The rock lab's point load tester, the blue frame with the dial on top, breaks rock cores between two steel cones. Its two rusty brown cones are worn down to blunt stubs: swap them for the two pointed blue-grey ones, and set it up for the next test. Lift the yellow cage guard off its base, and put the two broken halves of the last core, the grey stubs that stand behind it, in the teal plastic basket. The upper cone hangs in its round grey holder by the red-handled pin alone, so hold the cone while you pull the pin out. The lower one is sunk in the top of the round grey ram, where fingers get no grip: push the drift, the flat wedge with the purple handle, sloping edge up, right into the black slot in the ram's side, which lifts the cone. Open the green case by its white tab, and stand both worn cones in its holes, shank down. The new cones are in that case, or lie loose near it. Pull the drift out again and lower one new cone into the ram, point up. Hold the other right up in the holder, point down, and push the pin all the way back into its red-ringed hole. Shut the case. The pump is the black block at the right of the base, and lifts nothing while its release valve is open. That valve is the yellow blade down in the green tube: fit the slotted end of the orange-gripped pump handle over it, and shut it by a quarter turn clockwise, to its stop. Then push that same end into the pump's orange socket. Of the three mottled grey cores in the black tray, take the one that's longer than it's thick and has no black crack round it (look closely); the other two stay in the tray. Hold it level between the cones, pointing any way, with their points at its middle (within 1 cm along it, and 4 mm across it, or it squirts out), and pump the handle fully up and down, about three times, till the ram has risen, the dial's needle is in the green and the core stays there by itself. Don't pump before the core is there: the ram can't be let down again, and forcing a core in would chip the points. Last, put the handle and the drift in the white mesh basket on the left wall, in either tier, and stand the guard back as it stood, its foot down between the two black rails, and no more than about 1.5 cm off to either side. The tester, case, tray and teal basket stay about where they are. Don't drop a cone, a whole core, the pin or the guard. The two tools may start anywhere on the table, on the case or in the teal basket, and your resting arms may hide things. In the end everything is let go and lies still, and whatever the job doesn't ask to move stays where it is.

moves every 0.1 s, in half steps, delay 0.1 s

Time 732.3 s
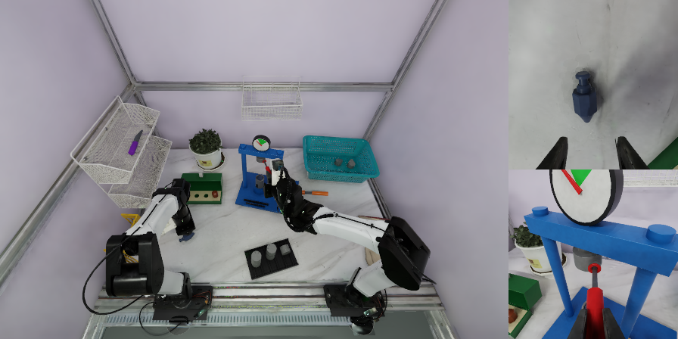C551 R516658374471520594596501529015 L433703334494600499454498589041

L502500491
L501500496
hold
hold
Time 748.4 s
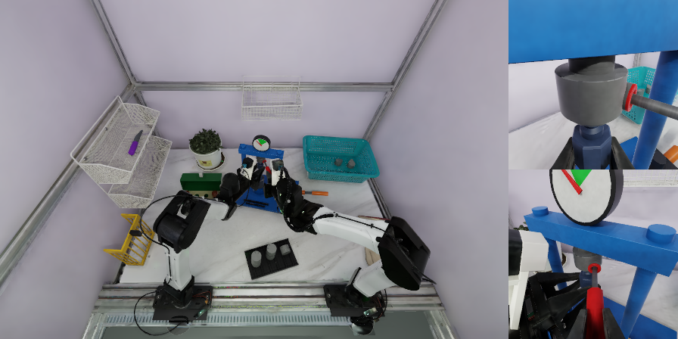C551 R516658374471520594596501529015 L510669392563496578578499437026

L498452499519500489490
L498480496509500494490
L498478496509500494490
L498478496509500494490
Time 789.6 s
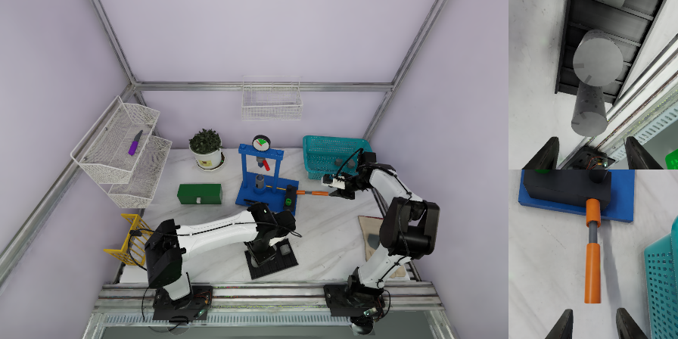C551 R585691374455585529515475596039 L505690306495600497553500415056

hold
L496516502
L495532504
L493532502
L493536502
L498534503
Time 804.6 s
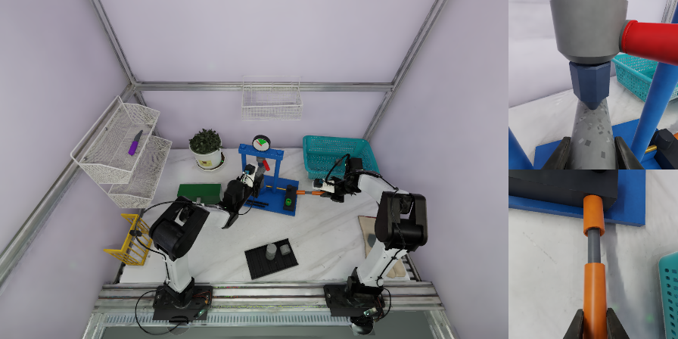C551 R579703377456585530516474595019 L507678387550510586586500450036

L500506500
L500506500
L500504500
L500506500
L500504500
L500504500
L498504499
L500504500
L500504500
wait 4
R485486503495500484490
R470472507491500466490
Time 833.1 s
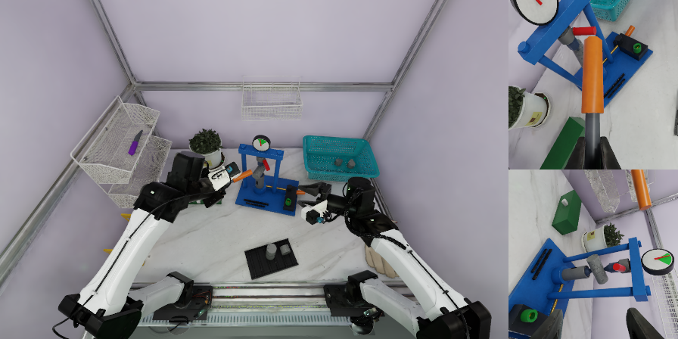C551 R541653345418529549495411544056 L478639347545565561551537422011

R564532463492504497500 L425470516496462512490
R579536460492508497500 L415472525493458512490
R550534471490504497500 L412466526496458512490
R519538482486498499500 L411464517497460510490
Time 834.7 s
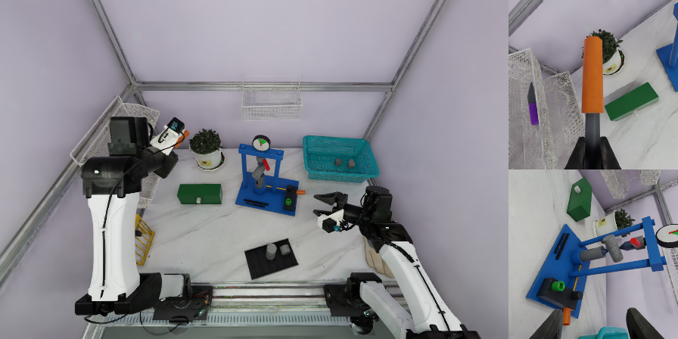C551 R554660340421534550495414551056 L437614357497562578581547465011

L416480537506462509490
L410488545508458509490
L408490551511456509490
L413490547513458510490
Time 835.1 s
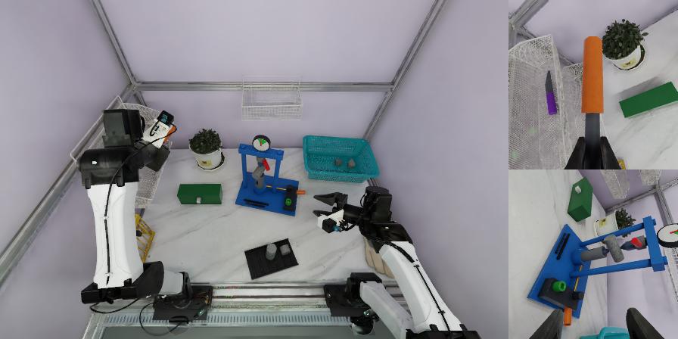C551 R554660340421535550495415552056 L428613361486562577583550475011

L410492552512464507490
L404494550512470507490
L410494545511476506490
L412492543511486506490
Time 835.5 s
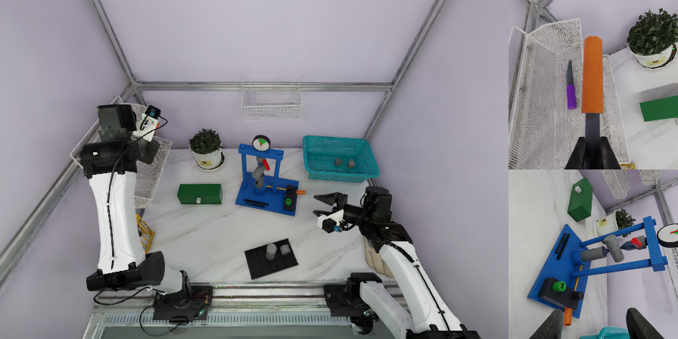C551 R554661340421535550495415552056 L414614367471560575585552492011

L414490543508492506490
L418488541508496506490
L420486542508500506490
L421490540508502506490
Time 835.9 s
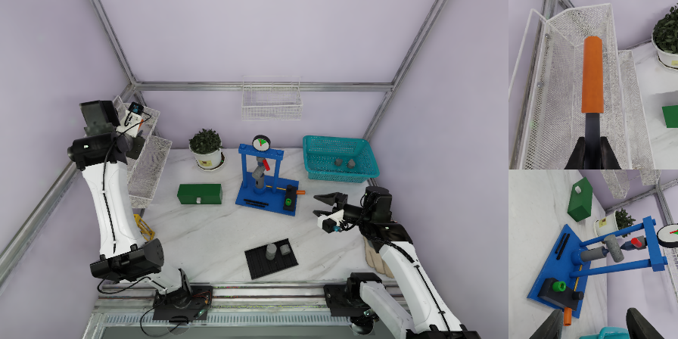C551 R554660340421535550495415552056 L401615372466559573585552497011

L425490538508502506490
L442512529499498504490
L460532522491494506490
L466546514484488505490
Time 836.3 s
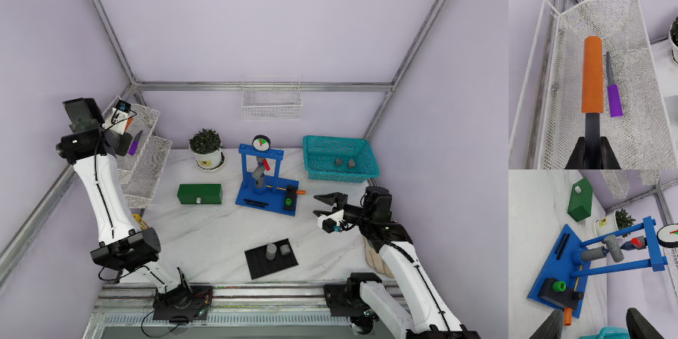C551 R554660340421535550495415552056 L391617376466559573585553497011

L461556508478484506490
L456568504474480505490
L456570502474480505490
L464554498479482504490
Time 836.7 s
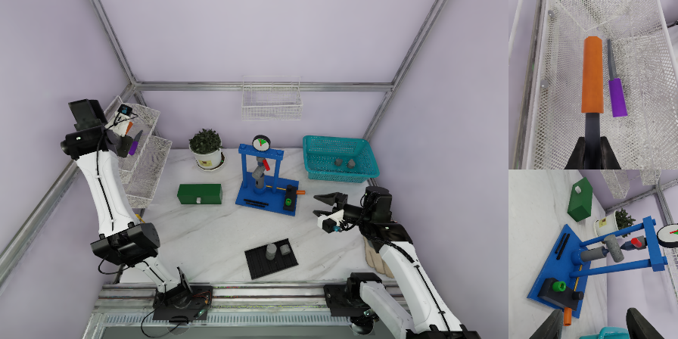C551 R554660340421535550495415552056 L387623377462565566585553497011

L468546496482484504490
L472542497482486504490
L474544498482486504490
L477538497485488503490
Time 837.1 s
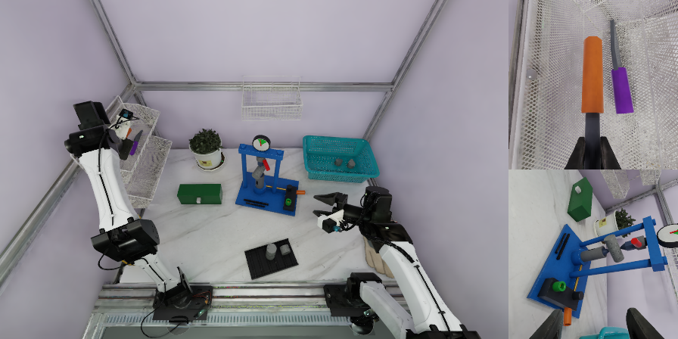C551 R554660340421535550495415552056 L384627377459568561585553497011

L480532497488488503490
L480530497488488503490
L478534499488488503490
L480538500486488502490
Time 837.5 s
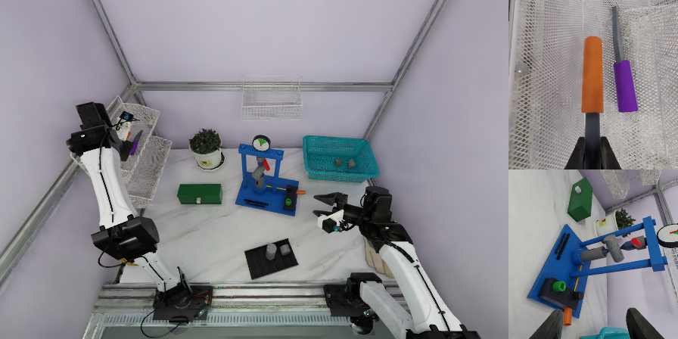C551 R554660340421535550495415552056 L383630377457571556584554497011

L480538500486488502490
L483532499489488501490
L486526499492490501490
L488520499493490502490
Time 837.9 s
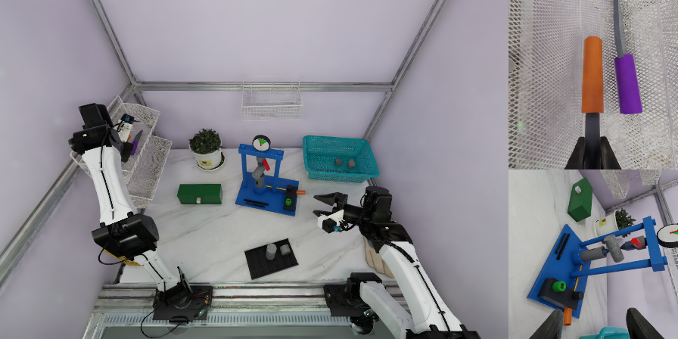C551 R554660340421535550495415552056 L381633377456573553584554496011

L488518499493492502490
L490518500494492501490
L490518500494492501490
L493518500494494501490
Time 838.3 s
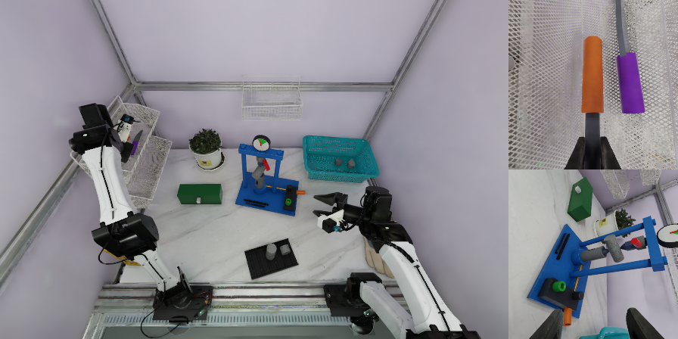C551 R554660340421535550495415552056 L381633377455573552584554497011

L494516501494496501490
L497508500
hold
hold
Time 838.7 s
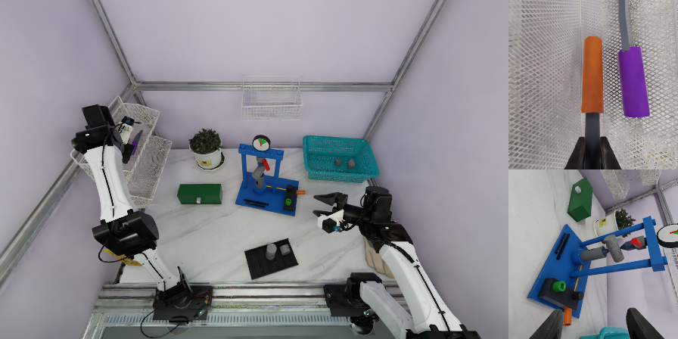C551 R554660340421535550495415552056 L380636377454574549584554497011

L503494500
L503494500
L503494500
L500494500
L500494500
L500494500
L500494500
L500494500
L500496500503500500521
L500496500503500500521
L500496500503500500518
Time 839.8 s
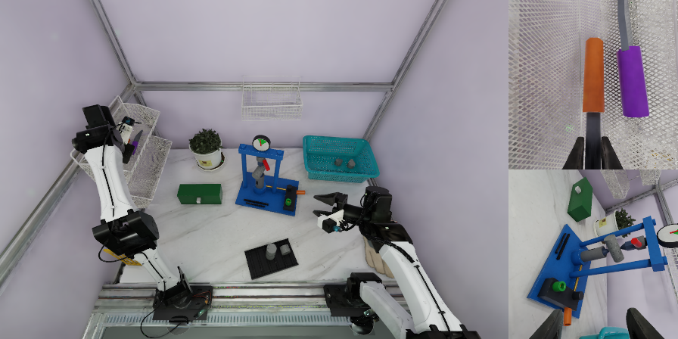C551 R554660340421535550495415552056 L380636377454574548584554497022

hold
hold
hold
L513456487513504503500
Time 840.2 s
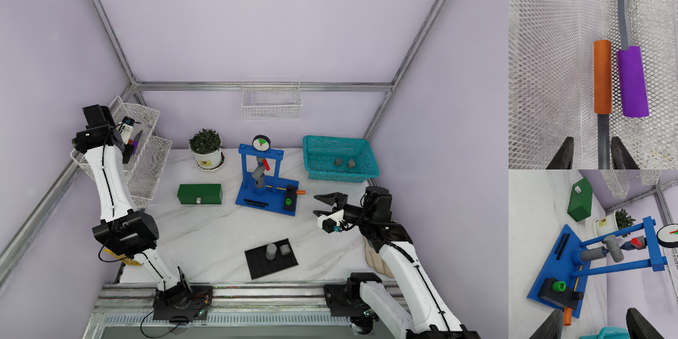C551 R554660340421535550495415552056 L380636377454574548584554497031

L527416475525508507500
L535400477531512506500
L539400482534516506500
L539416495530520503500
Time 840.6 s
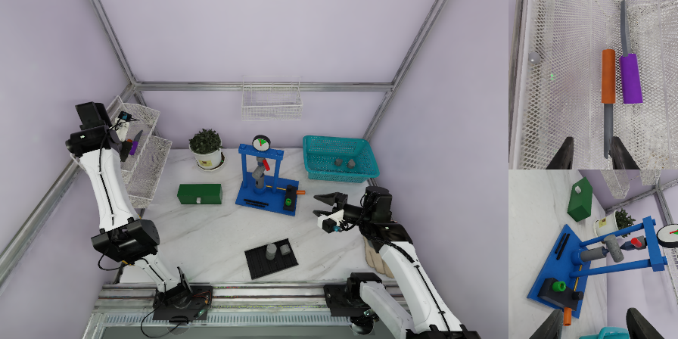C551 R554660340421535550495415552056 L383626374453568557583556501031

L539428505529524502500
L540428508529526502500
L542418504532526502500
L558424494528522499500
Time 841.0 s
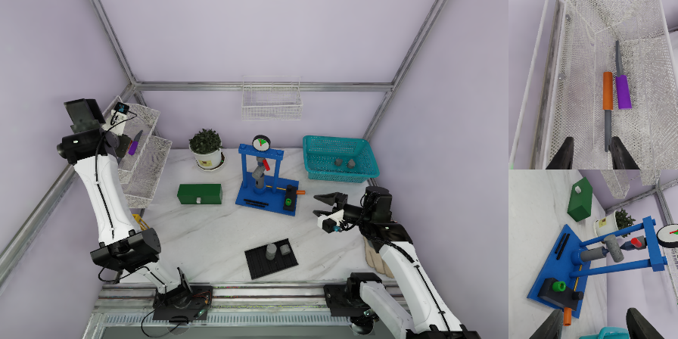C551 R554660340421535550495415552056 L389616373460559570583556501031

L573436483525516497500
L587450476519514495500
L567472486512510494500
L559486479509504489500
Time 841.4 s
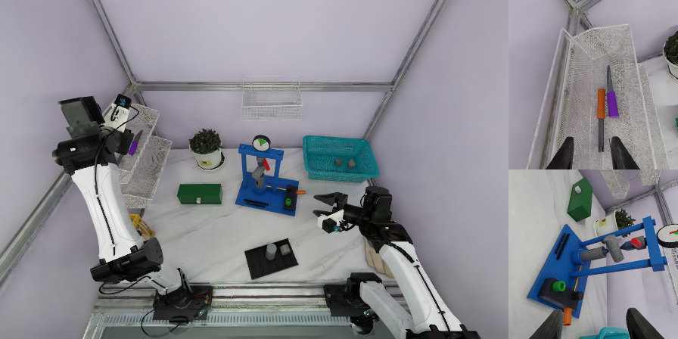C551 R554660340421535550495415552056 L400605370466549580583555502031

L556500473508500483500
L568504464507500480500
L567498446511494479500
L560494435514490475500
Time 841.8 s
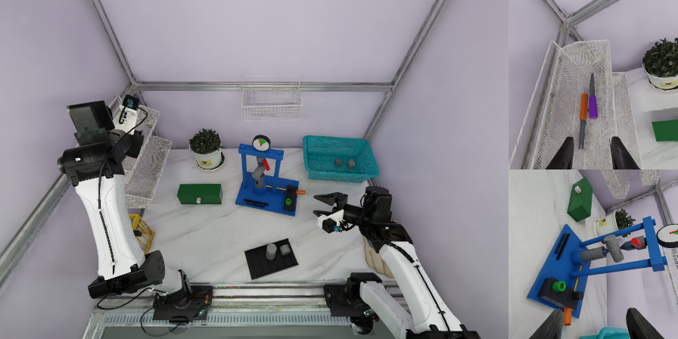C551 R554660340421535550495415552056 L411603366472547584587549502031

L554502433513486473500
L542516432512482469500
L535528431511478466500
L520530445509478469500
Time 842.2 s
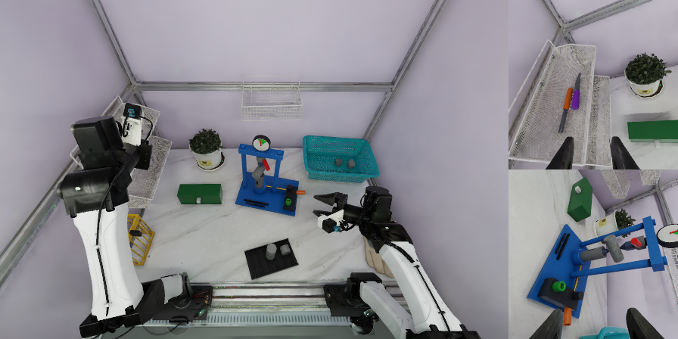C551 R554660340421535550495415552056 L421601353475543587593536509031

L511532446510474467500
L504538445512468464500
L498548443513464460505
L491544443516462459505
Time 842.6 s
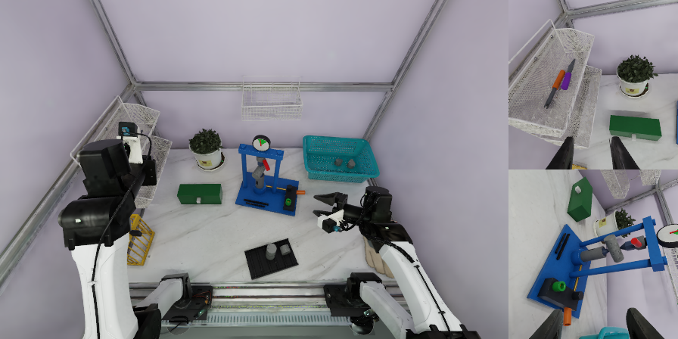C551 R554660340421535550495415552056 L425606342474542587596519519032

L481538450516458459500
L477538457518456461500
L474544468514456463500
L469550471512454464500
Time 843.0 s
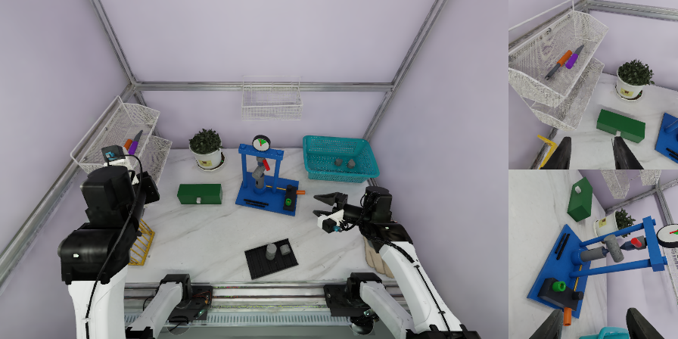C551 R554660340421535550495415552056 L425612332468540586593497536035

L463548472511452466500
L462550474511450466500
L461554478509450469506
L462560481506450469506
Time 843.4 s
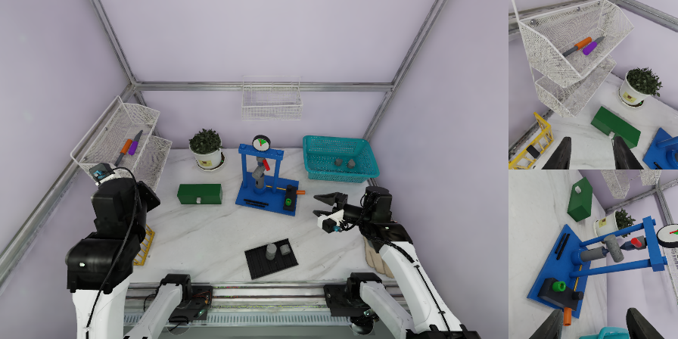C551 R554660340421535550495415552056 L421618328458541581581477554036

L462574494497448475505
L464586505489448479500
L470576507485458486500
L468580503481456488500
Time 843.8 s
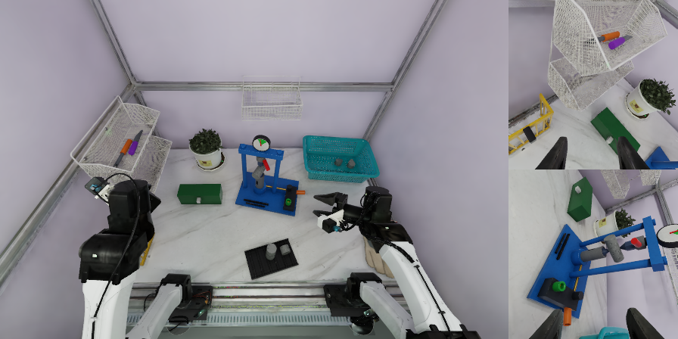C551 R554660340421535550495415552056 L417627328448547571563465569042

L466582492483454489500
L462592481480448493500
L460602477478446496500
L459602471474444501500
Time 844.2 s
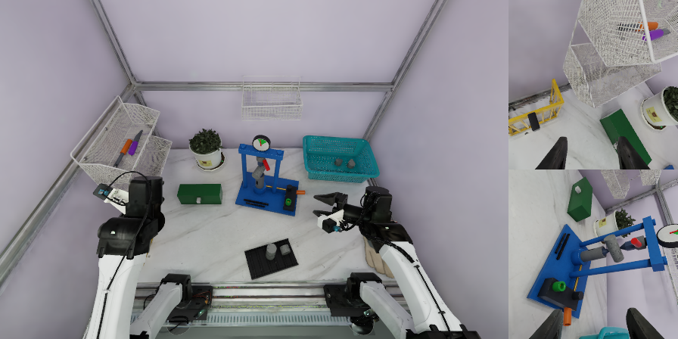C551 R554660340421535550495415552056 L413639329440556557545465582042

L458602466471446505500
L466572466477458507500
L466566462474462511500
L466560459473464512500
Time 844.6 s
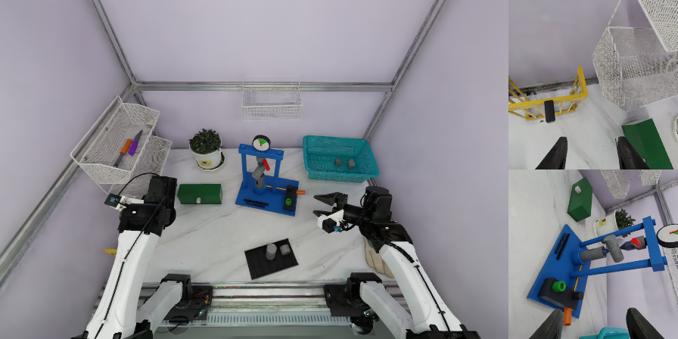C551 R554660340421535550495415552056 L410653328431563536525473593042

L467558457472468514500
L470552457469474514500
L474544458469480514500
L476538459472484514500
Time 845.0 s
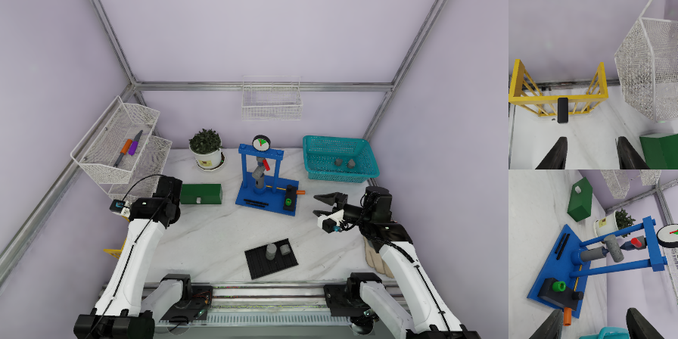C551 R554660340421535550495415552056 L407662326427565522513481597042

L478530460473486515500
L479526461473488512500
L481522465473490512500
L481520463473492512500
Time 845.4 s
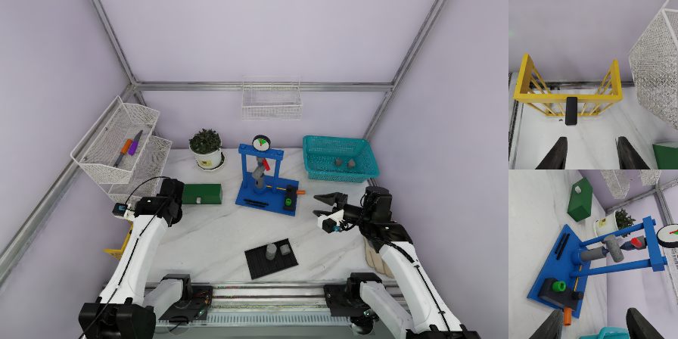C551 R554660340421535550495415552056 L406666325425565515507486599042

L482522464471494511500
L482522461471494511500
L484516465473496512500
L486510469476496512500
